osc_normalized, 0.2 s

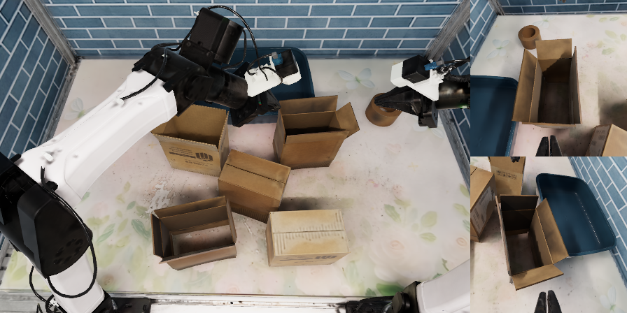R 381 -263 246, 31 77 -56, 95 -18 27, 0. L 371 -49 242, 20 -75 -63, -98 -16 -12, 0. Camera -2 10 715, 48 3 -88, 2 -100 -2

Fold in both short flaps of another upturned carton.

[0.026, 0.010, -0.071, 0.025, 0.080, -0.008, 1.00, 0.016, 0.004, -0.068, 0.031, 0.045, -0.001, 1.00]
